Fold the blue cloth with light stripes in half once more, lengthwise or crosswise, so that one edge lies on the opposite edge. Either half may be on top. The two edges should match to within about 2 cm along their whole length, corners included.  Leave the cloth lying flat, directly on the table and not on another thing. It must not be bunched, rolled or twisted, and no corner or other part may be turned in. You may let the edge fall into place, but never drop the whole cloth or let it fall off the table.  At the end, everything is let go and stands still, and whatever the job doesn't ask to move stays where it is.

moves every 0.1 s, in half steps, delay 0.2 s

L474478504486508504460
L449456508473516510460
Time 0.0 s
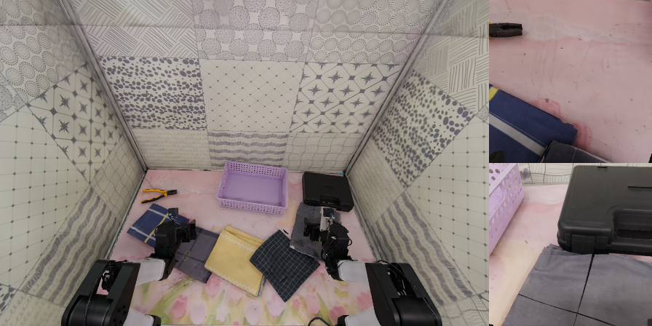C545 R585700363501539592600502498092 L440705361502547588600492501092

L429442513468524513465
L434450506464530514483
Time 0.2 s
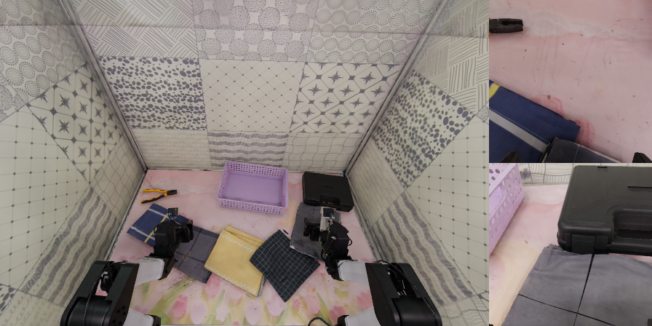C545 R585700363501539592600502498092 L433700364501551586600494502048

L459494486457532510492
L464520475451536509500
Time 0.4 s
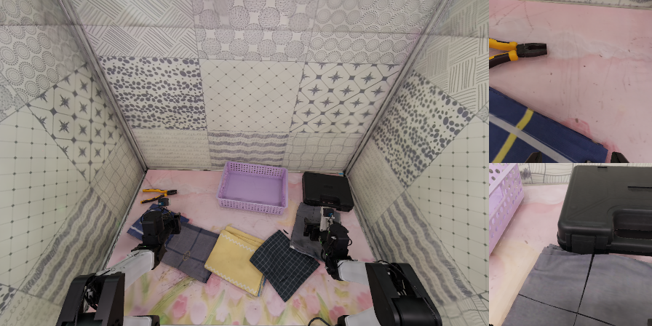C545 R585700363501539592600502498092 L425692367502554584600498499036

L456520478451536509500
L455514486457532509500
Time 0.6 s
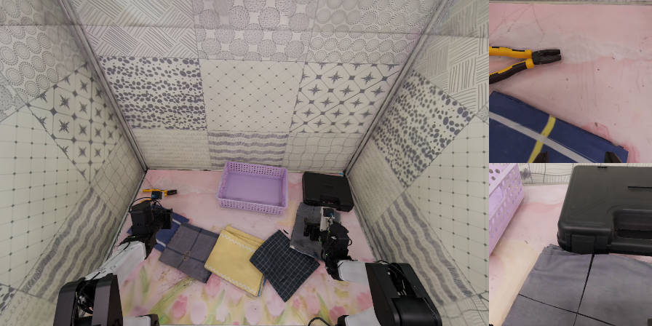C545 R585700363501539592600502498092 L421692367505563578600500493036

L452512487457532509500
L457514484456534507500
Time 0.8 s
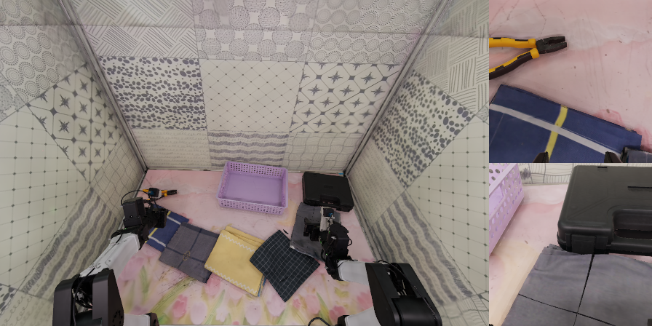C545 R585700363501539592600502498092 L415691368506570572599503489036

L461516484462532506500
L467518481464530505500
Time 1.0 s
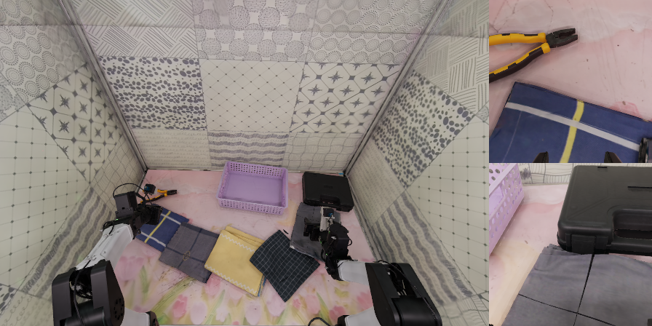C545 R585700363501539592600502498092 L411691369508574566599504484036

L478522477464528503500
L481518483468526503500
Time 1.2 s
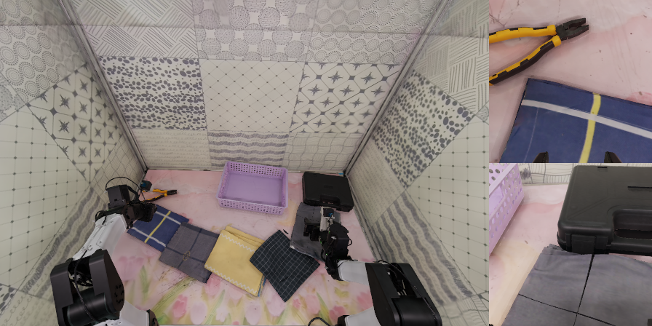C545 R585700363501539592600502498092 L406691369509581559597506477036

L483516484472522500500
L491514481478518499500
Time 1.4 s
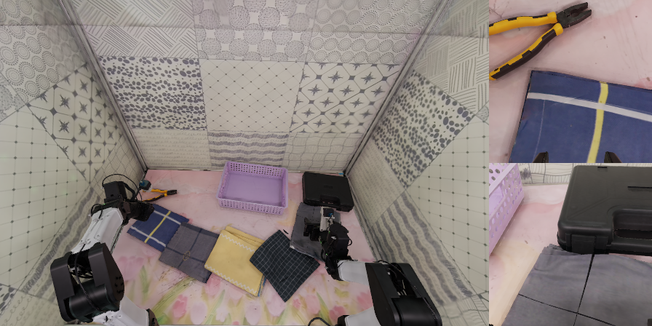C545 R585700363501539592600502498092 L404692369510583554596506473036

L495514482480516499500
L495516482480514501500
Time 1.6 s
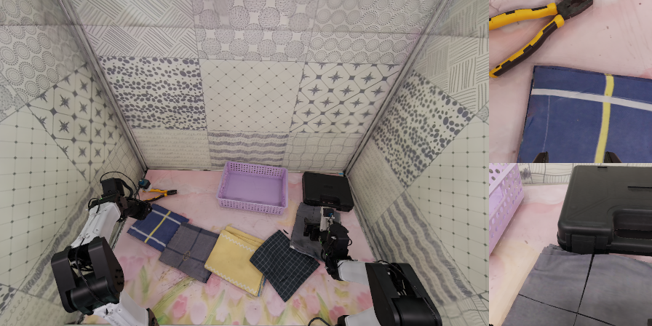C545 R585700363501539592600502498092 L402692369512587549595505469036

L490516487478514501500
L486518488478514503500
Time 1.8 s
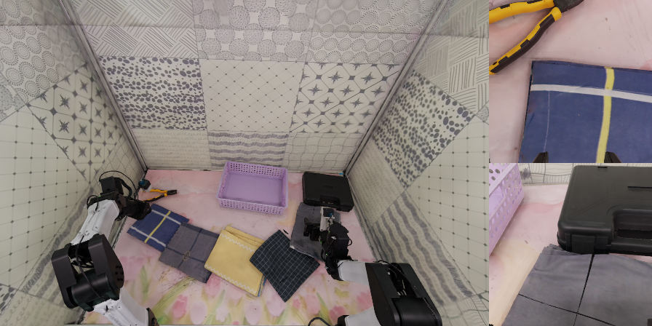C545 R585700363501539592600502498092 L401693368513588545594504466036

L484518486476514504500
L489518483478512503500
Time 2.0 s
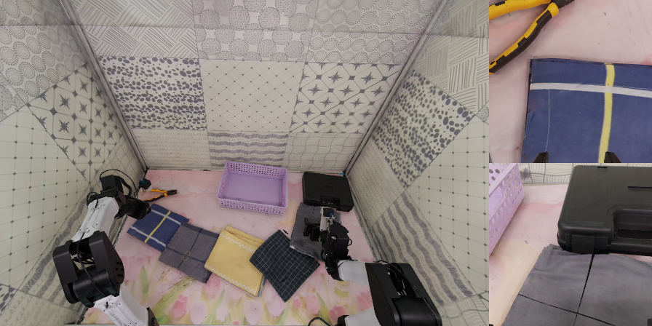C545 R585700363501539592600502498092 L400694369513590542593504463036

L495514482484508500500
L499510482488506500500
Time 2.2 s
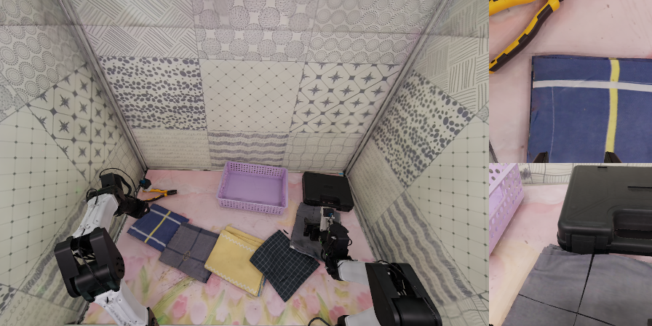C545 R585700363501539592600502498092 L399694369512591539592504461036

L502508484490504500500
L500506488492502499500
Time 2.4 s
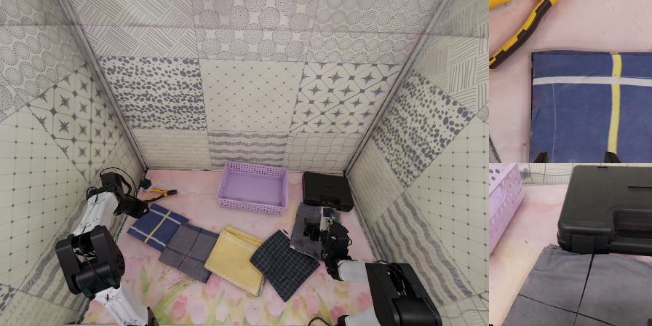C545 R585700363501539592600502498092 L399695368512592537591504460036

L499506490494502499500
L499506494
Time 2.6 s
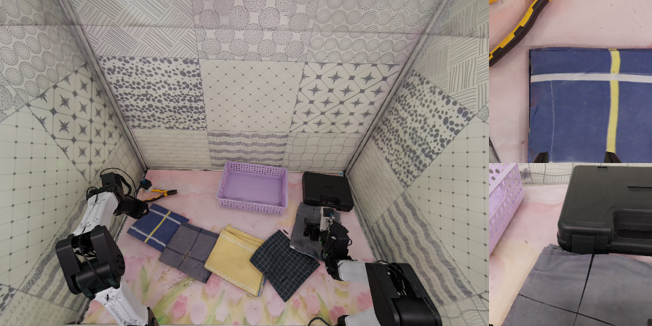C545 R585700363501539592600502498092 L399695368512593536591504459036

L499504496
hold
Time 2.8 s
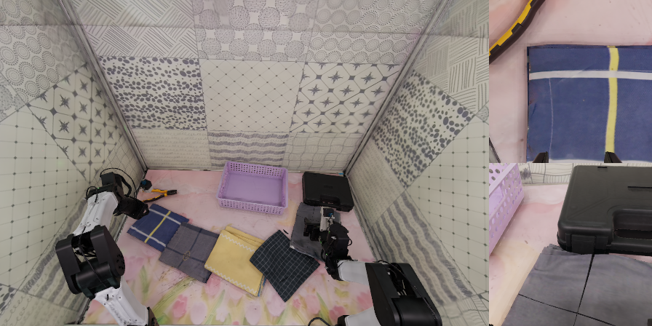C545 R585700363501539592600502498092 L399695367513593535591503459036

hold
hold
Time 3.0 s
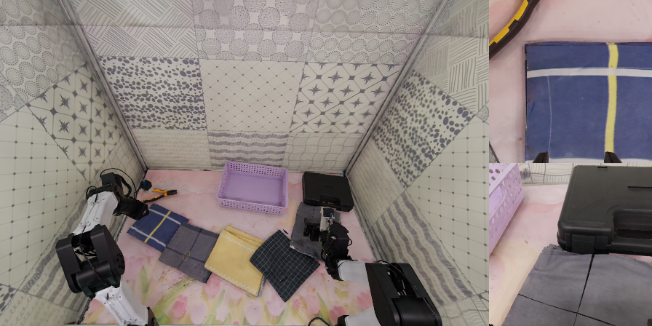C545 R585700363501539592600502498092 L399696367513593534591502459036

hold
L485512520
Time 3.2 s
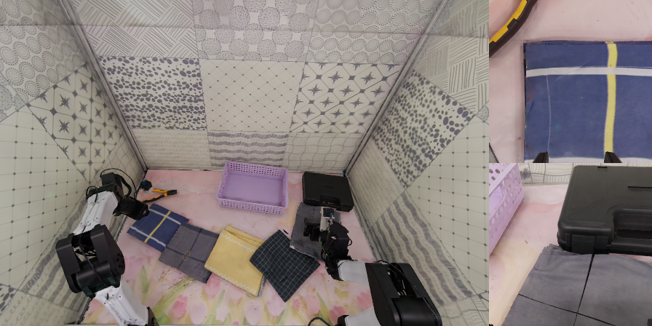C545 R585700363501539592600502498092 L399696367513593534591502459036

L471526539
L463544550
L467556547
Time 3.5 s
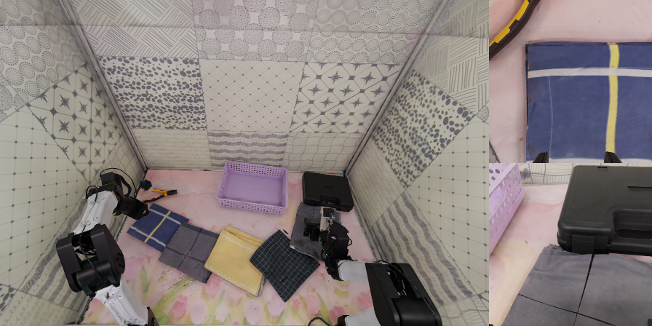C545 R585700363501539592600502498092 L396698370513593534591502459036

L474564540
L479564537
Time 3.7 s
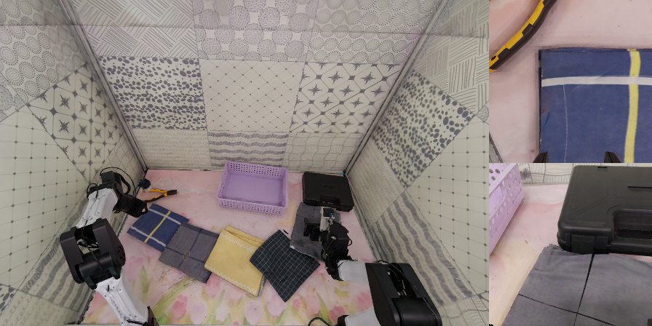C545 R585700363501539592600502498092 L394702373513594532591501459036

L484568531506500501500
L488570526506500501500
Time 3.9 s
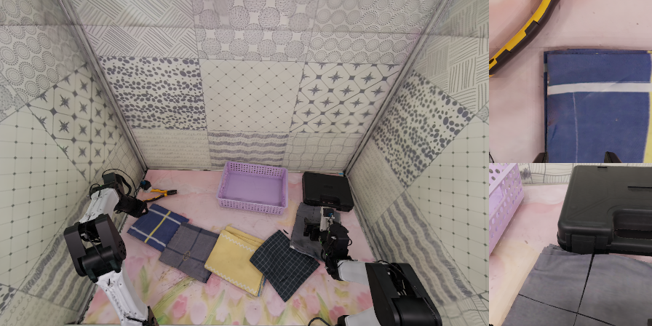C545 R585700363501539592600502498092 L392709375514594531591500459036

L494564517506500501500
L499562508
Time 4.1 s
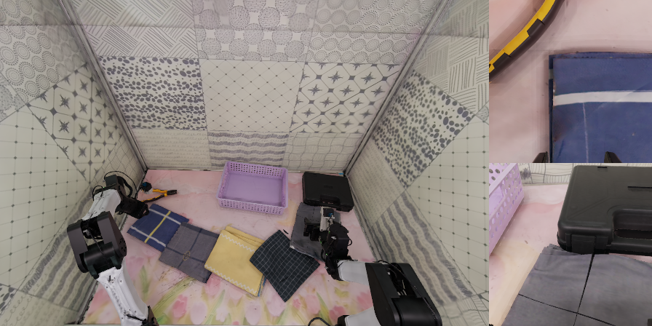C545 R585700363501539592600502498092 L391712377513594532591501459036

L503550504
L501540506
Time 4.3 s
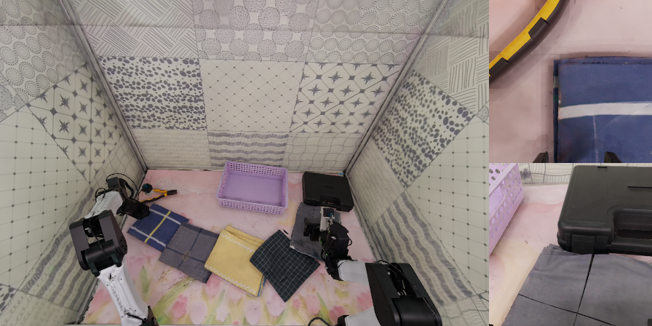C545 R585700363501539592600502498092 L391718377513594532591501459036

L501526504504500499484
L502524502502500498484
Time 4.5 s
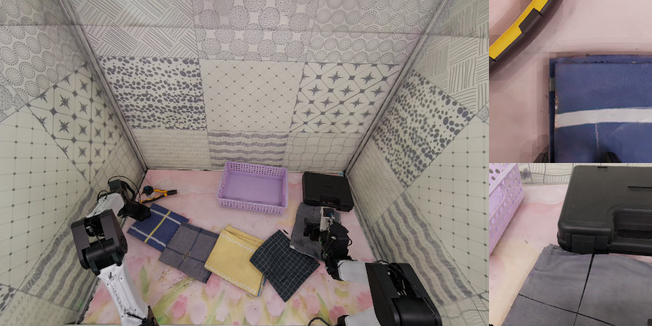C545 R585700363501539592600502498092 L391719378512594533591502459036

L506524497499500496491
L513526492
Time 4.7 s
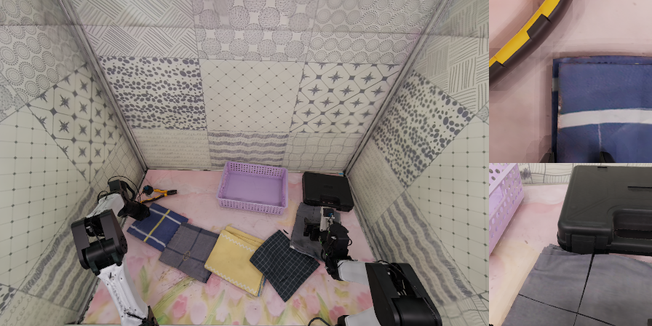C545 R585700363501539592600502498092 L389719379511593535592504460021

L515526492
L515524492
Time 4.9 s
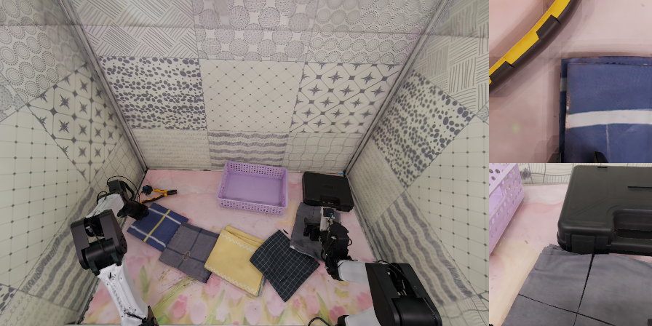C545 R585700363501539592600502498092 L389719379511593535592504460021

L513522492497502496486
L513520492495502497486
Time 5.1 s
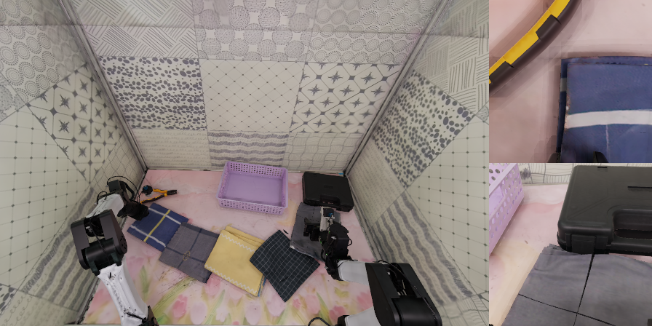C545 R585700363501539592600502498092 L389719379511593536592505460018

L514522486493502495493
L516520485491502495500
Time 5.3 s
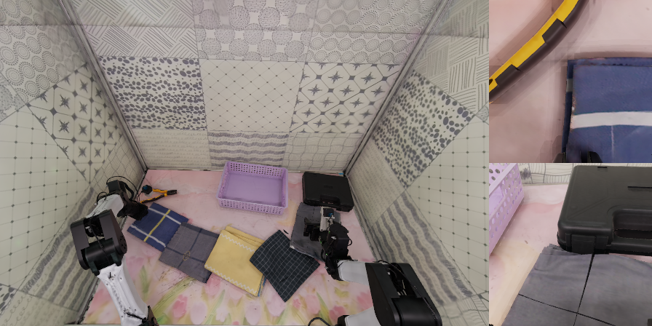C545 R585700363501539592600502498092 L388720380510592538592506460009

L514518486491502495500
L514516486493502495500
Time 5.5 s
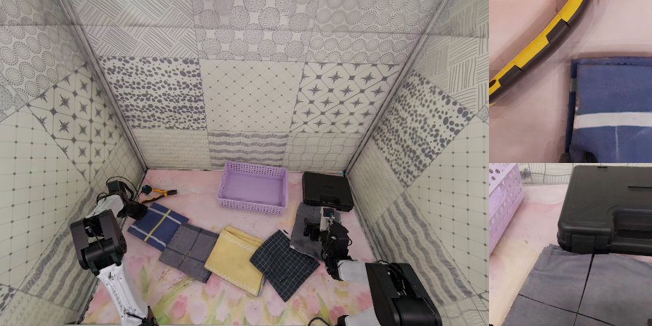C545 R585700363501539592600502498092 L388720380511592538592506460009

L512500486497502507500
L510482488503500520500
L499472492509500531500
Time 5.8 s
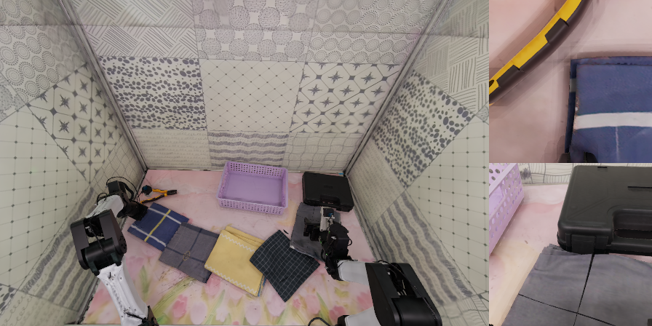C545 R585700363501539592600502498092 L388720380510592539591507460009

L486462500510500539500
L461458512514498542500
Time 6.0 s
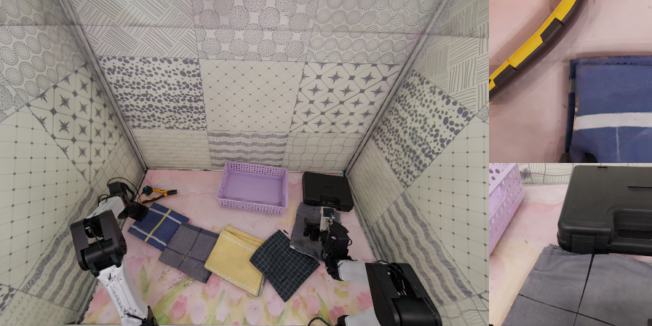C545 R585700363501539592600502498092 L390720379505591540590513459009

L444450519519496548500
L435440524524496551500
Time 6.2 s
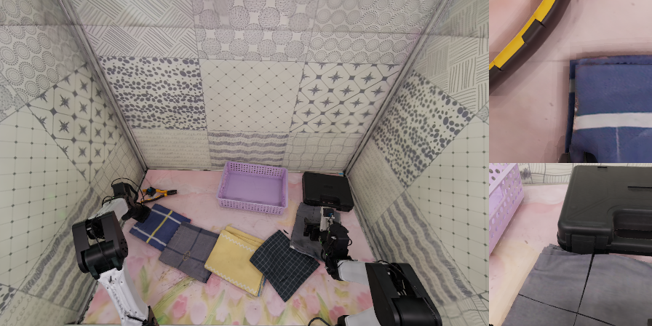C545 R585700363501539592600502498092 L391720378500591541589519458009

L425430527524494555500
L439404523521494547500
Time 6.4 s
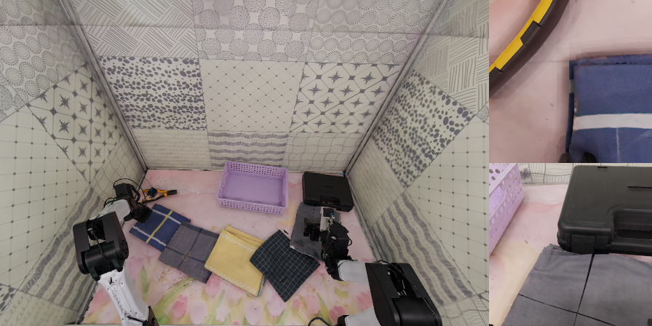C545 R585700363501539592600502498092 L391720379495590543587526457009

L452378517520492537500
L492350501519490530500
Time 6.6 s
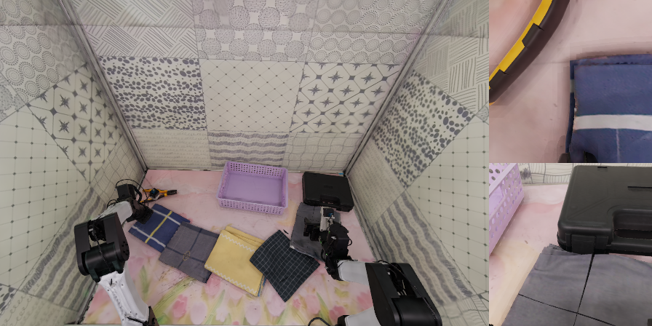C545 R585700363501539592600502498092 L389719379490589544585531457009

L494358503522492523500
L526340498523494519500
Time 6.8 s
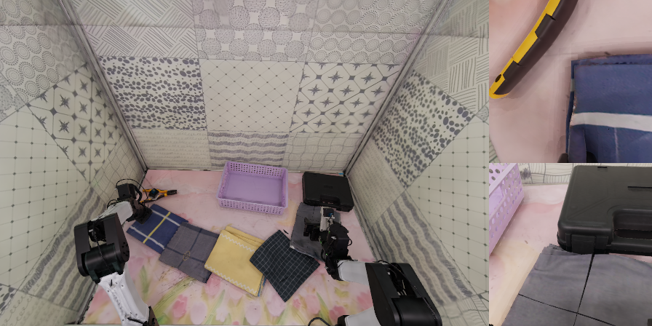C545 R585700363501539592600502498092 L388717377484589542583535457009

L511370506524492515500
L495396509522490513500
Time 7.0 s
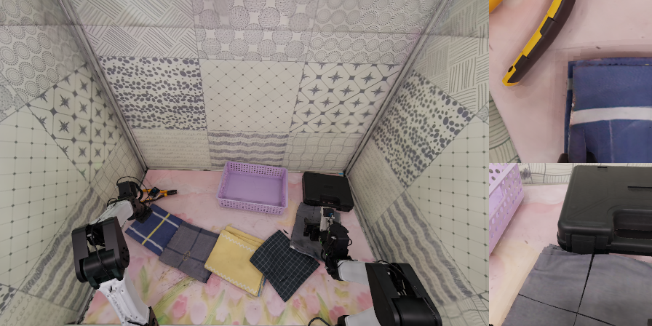C545 R585700363501539592600502498092 L392710376483589543582537456009

L478414515522490511500
L473422520522490511500
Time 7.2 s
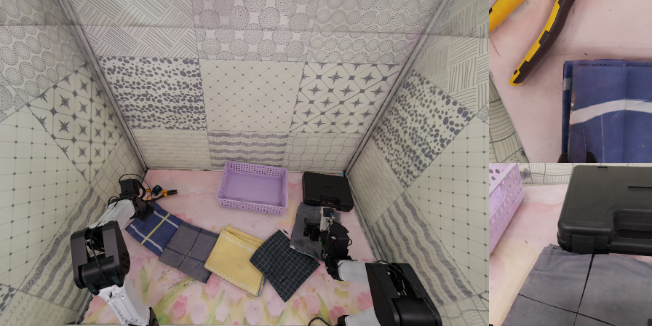C545 R585700363501539592600502498092 L396706375483589543581537455009

L471420523524490511500
L471420523524490513500
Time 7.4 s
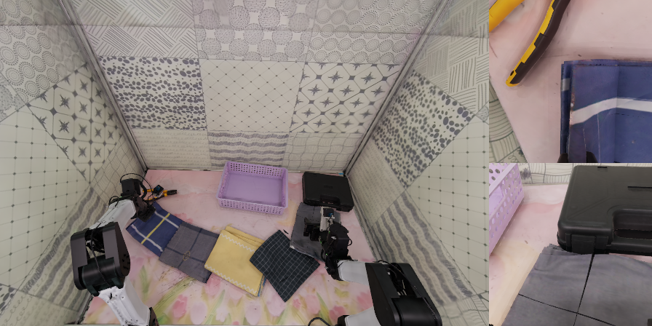C545 R585700363501539592600502498092 L396706374483589542581537455009

L471422525524492511500
L475432524522494509500
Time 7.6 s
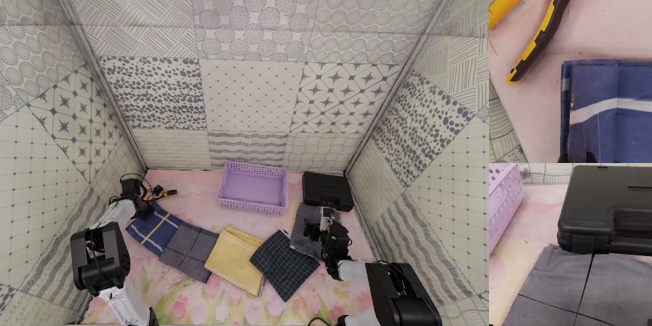C545 R585700363501539592600502498092 L395705374482588543582538456009

L481452523517496506500
L489474520511498504500
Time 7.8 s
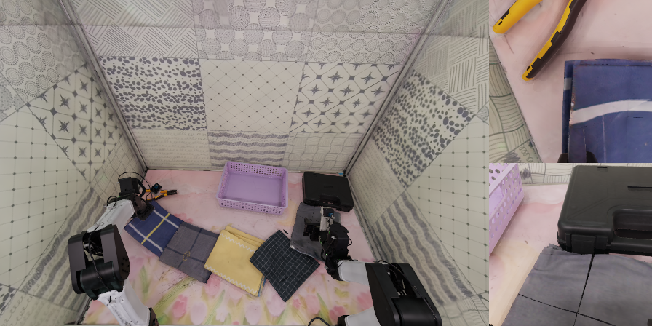C545 R585700363501539592600502498092 L394700375479586547581542460009

L496490511
L501498506
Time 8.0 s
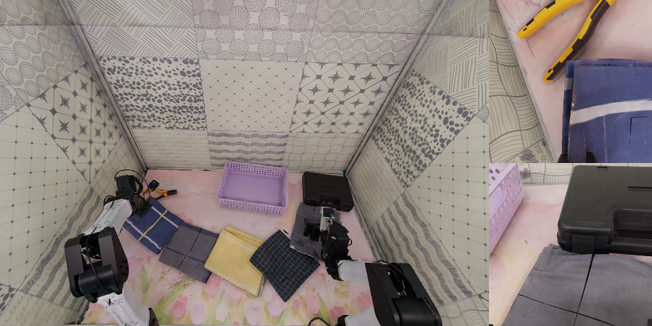C545 R585700363501539592600502498092 L392697377476583550581545463009

hold
hold
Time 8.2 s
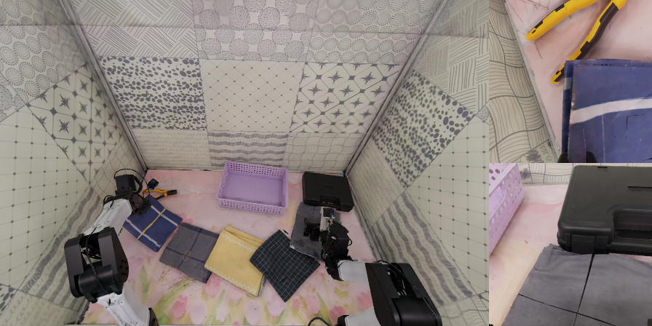C545 R585700363501539592600502498092 L392697377476583550581546463009

hold
hold
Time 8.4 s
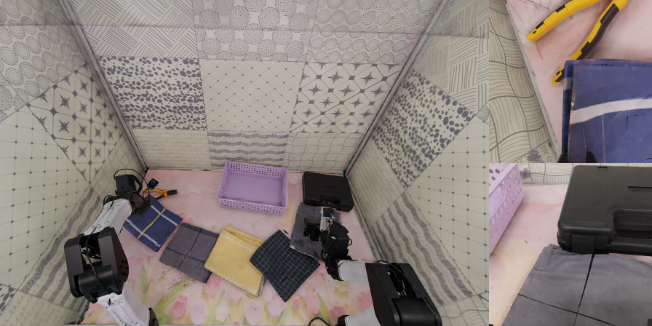C545 R585700363501539592600502498092 L392696377476583551581546463009

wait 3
L523496490503500510500
L543490479509500519500
L562488468512500526500
L568484466512500528500
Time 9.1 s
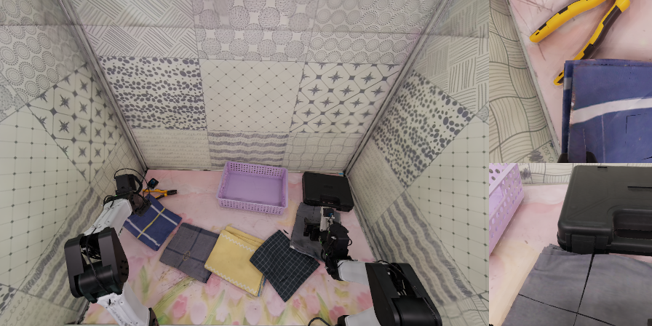C545 R585700363501539592600502498092 L396696376473581553578550464009

L558488469515496530500
L550496468515494530500
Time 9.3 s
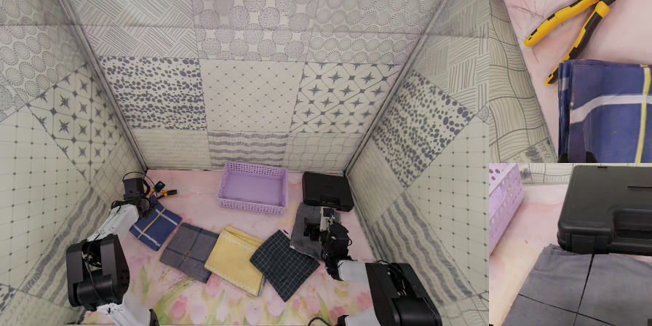C545 R585700363501539592600502498092 L402694374470578555575555463009

L549510464512492528500
L550514466512492526500
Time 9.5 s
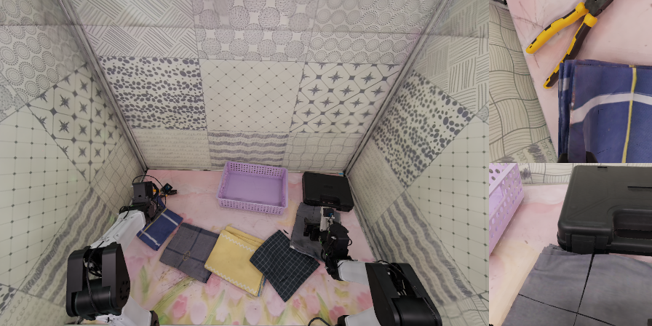C545 R585700363501539592600502498092 L407694372465573558570562465009

L548520467512492526500
L546524467512490525500
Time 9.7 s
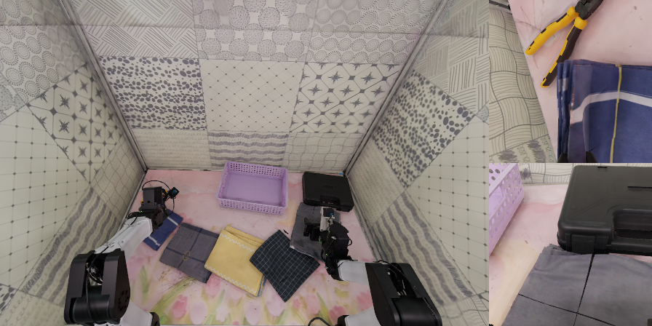C545 R585700363501539592600502498092 L414695369460569561565568466009

L541530465514490524500
L537534466514490524500
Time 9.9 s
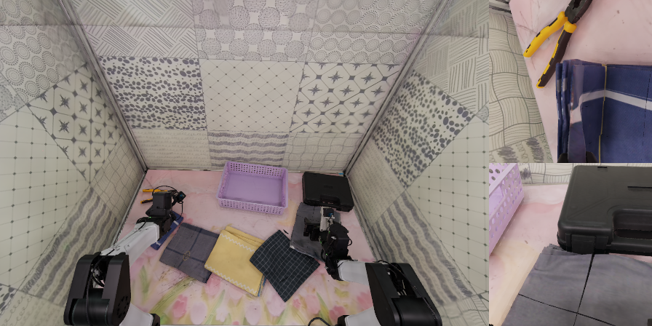C545 R585700363501539592600502498092 L419698367456565562561572467009

L531540467513490522500
L528546472511490523500
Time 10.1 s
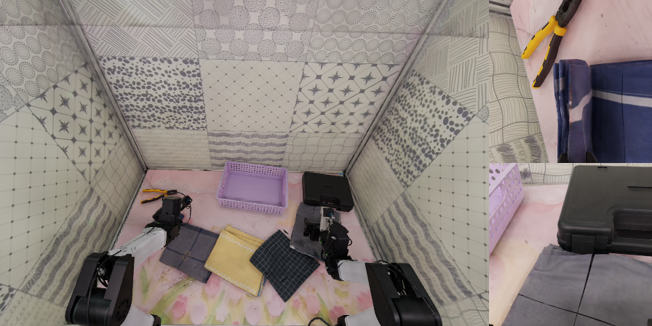C545 R585700363501539592600502498092 L423700365454562564558575469009

L524558474509490521500
L522568472507490519500
